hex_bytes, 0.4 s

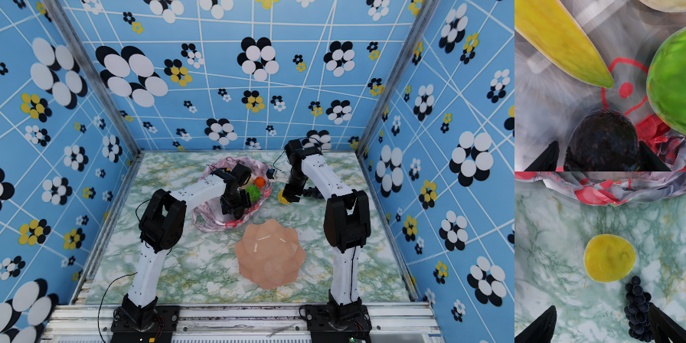R 143 774 538, -3 99 16, 35 -14 93, 86. L -76 860 504, 16 98 12, 96 -18 20, 72. Camera 888, 0 77 64, 100 0 0

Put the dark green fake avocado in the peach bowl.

7AB77978E7DD861B5410C7FB7FD8158037FF7FEFFF
